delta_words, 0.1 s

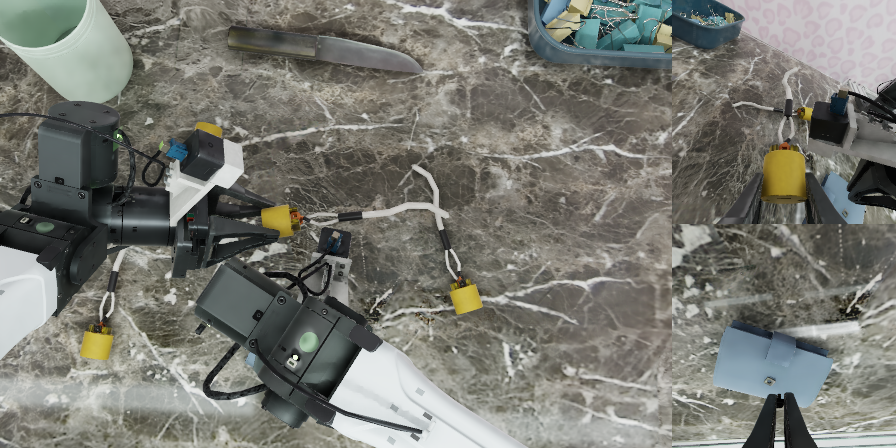R -9 702 -18, -3 100 0, 98 3 -20, 7. L -56 644 106, 96 29 0, 13 -39 -91, 31. Camera 768, 2 99 16, 100 -2 0

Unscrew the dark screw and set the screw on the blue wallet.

R right 4 down 10 near 3 tipnear 1 tipright 2 close 6 L near 1 tipaway 0 close 31
